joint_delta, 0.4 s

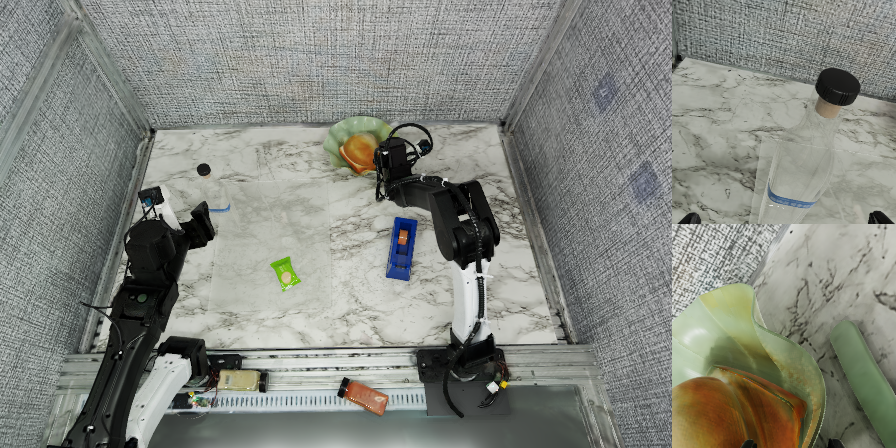R joints 17 124 77 13 16 65, 562 -182 62, 83 -3 -55, -47 -57 -68, 31. L joints -7 37 35 -17 -8 -15, 283 294 250, 95 2 -32, 9 -98 20, 75. Camera -167 -19 965, 50 0 -87, -2 -100 -1

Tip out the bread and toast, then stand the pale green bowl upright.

R500519499515501488482 L638501624119540291508
